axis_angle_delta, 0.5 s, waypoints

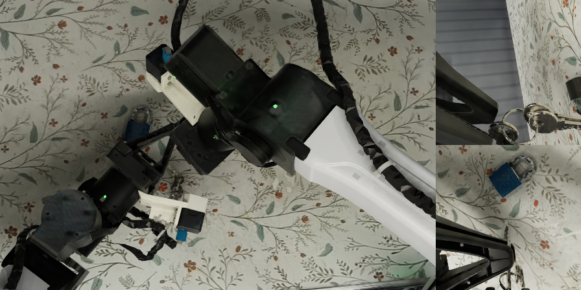R 277 15 145, 6 39 -92, 61 -74 -27, 18. L 287 44 129, 70 -69 -18, -12 14 -98, 5. Camera 164 8 760, 16 -4 -99, -9 -100 3

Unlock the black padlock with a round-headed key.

right position: 0.0 0.0 -0.3; rotation: -0.84 0.42 -0.34 0.4; gripper: 1.5
left position: -0.1 0.0 -0.1; rotation: 0.41 0.91 -0.03 0.2; gripper: 0.1
